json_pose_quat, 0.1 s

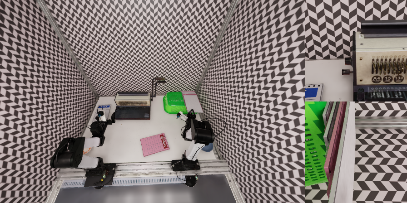R 378 -428 136, 91 -41 -3, 4 0 100, 35. L 380 291 165, 99 -9 -5, -9 -100 0, 90. Camera -126 -61 883, 65 -3 -76, -5 -100 0
{"right": {"position": [0.378, -0.428, 0.136], "rotation": [0.588, 0.601, 0.394, 0.371], "gripper": 0.035}, "left": {"position": [0.380, 0.291, 0.165], "rotation": [0.032, 0.725, -0.033, 0.687], "gripper": 0.090}}

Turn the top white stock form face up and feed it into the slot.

{"right": {"position": [0.379, -0.422, 0.127], "rotation": [0.578, 0.603, 0.402, 0.373], "gripper": 0.036}}
